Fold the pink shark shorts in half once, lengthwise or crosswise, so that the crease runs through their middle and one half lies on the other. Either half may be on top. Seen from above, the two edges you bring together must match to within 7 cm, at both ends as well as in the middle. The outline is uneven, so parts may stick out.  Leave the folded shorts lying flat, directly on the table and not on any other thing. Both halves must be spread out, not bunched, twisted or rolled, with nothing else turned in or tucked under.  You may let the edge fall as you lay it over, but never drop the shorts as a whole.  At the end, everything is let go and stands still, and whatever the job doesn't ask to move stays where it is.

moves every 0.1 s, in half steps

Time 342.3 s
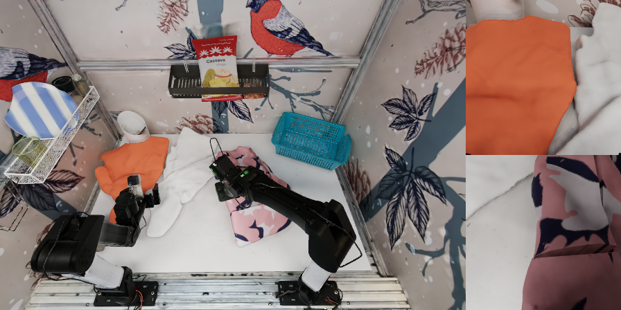C550 R490683358480587544594505534009 L404697372493528596600501507089

R477500502506506492492
R476498504506506492492
R479498501505506494492
R486496502504506495492
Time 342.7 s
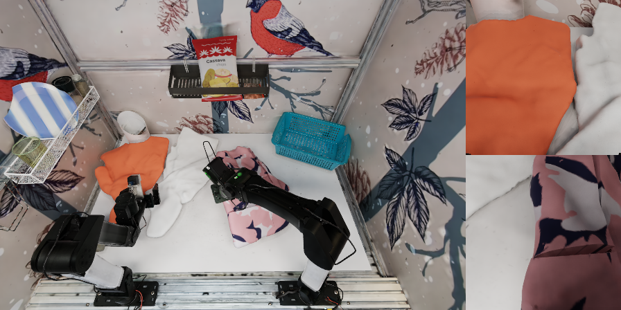C550 R488684357483587547594500533009 L404697372493528596600501507089

R490496502503506497492
R492494503503506499492
R492494503
R492494503
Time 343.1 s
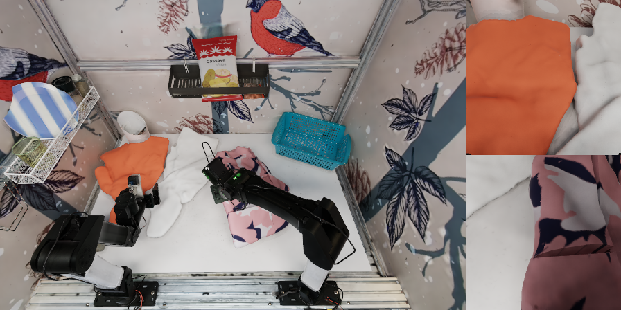C550 R488684358484587547594500533009 L404697372493528596600501507089

R490494502
R492496503
R496498500
hold
